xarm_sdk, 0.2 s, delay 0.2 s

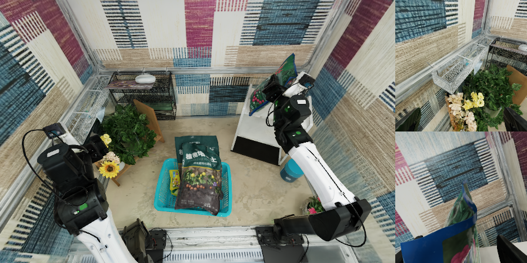R 444 -282 511, 94 -26 22, -17 -91 -38, 86. L 210 428 475, 83 52 -21, 53 -85 0, 94. Camera -98 60 895, 63 -1 -78, -3 -100 -1
right.set_servo_cartesian([444.4, -282.5, 511.4, -60.0, -64.1, -133.1])
right.set_gripper_position(784)
left.set_servo_cartesian([210.2, 427.7, 474.8, -179.2, -77.9, 31.1])
left.set_gripper_position(850)

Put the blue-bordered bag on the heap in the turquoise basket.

right.set_servo_cartesian([451.7, -282.1, 512.0, -59.5, -63.7, -132.9])
right.set_gripper_position(20)
left.set_servo_cartesian([210.2, 427.5, 474.6, -179.0, -77.8, 30.9])
